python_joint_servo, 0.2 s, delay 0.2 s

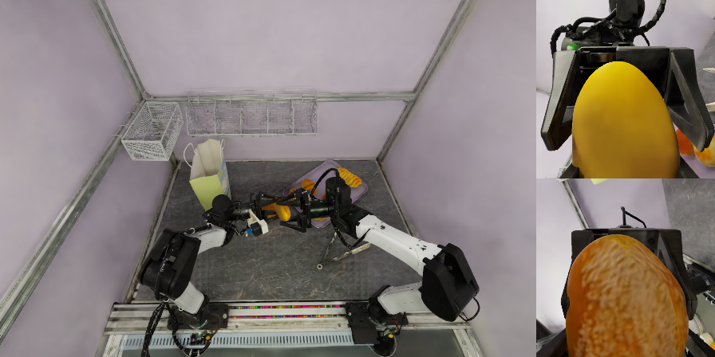R joints 32 81 54 10 -59 95, 250 17 281, -2 99 -15, -34 -14 -93, 80. L joints -22 92 38 69 64 56, 282 28 268, 5 -99 11, -34 -12 -93, 60. Camera -114 68 900, 64 -1 -77, -2 -100 0
right.servo_j([0.554, 1.418, 0.939, 0.180, -1.023, 1.661])
right.gripper.move(0.080)
left.servo_j([-0.382, 1.599, 0.666, 1.208, 1.125, 0.979])
left.gripper.move(0.060)

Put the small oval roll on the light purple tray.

right.servo_j([0.562, 1.435, 0.948, 0.192, -0.994, 1.681])
right.gripper.move(0.066)
left.servo_j([-0.381, 1.599, 0.666, 1.208, 1.127, 0.979])
left.gripper.move(0.056)
